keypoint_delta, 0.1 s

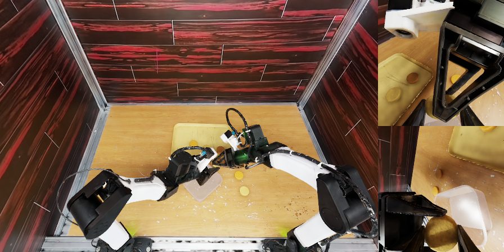R 105 743 401, -83 55 5, 54 79 29, 40. L 89 747 394, 81 36 46, 50 -1 -87, 41. Camera 885, -1 78 62, 100 1 0

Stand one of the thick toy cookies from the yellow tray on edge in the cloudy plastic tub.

R500500500490486494510515505 L500500500496500506503500495
